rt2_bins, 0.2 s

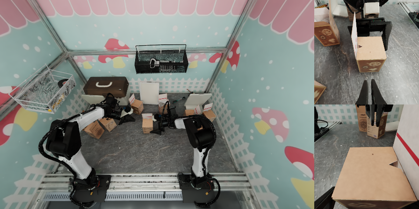R 337 -36 64, -5 95 -32, 100 5 -3, 92. L 349 91 130, -1 -86 -51, -100 0 2, 3. Camera -55 -76 795, 63 0 -77, 0 -100 0

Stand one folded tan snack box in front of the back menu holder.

0 127 131 125 128 130 129 20 128 128 128 128 128 128 247
